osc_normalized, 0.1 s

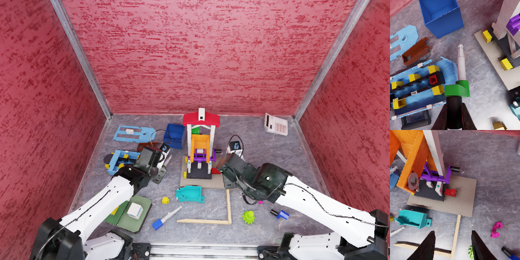R 230 -96 249, 64 9 -76, 17 -99 3, 45. L 300 201 146, 62 -7 -78, -41 -88 -25, 17. Camera -122 37 898, 65 1 -76, 2 -100 1

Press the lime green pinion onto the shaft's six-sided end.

[-0.030, -0.023, -0.040, 0.002, 0.035, 0.016, 0.07, 0.016, 0.003, 0.020, 0.018, -0.035, -0.041, 1.00]
